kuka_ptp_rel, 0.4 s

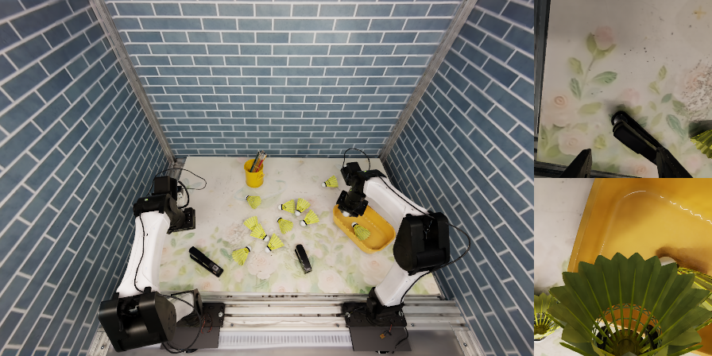R joints 9 101 80 -64 5 41, 343 -267 114, 11 -7 -99, -53 -85 0, 28. L joints 10 70 67 -69 0 0, 247 348 189, 30 5 -95, 17 -99 0, 52. Camera -122 62 883, 64 0 -77, 0 -100 0

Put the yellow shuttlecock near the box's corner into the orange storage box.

R: PTP_REL {A1 -2.85, A2 6.61, A3 -0.27, A4 6.53, A5 0.92, A6 5.61}
R: GRIP(0.0)
L: GRIP(52.6)
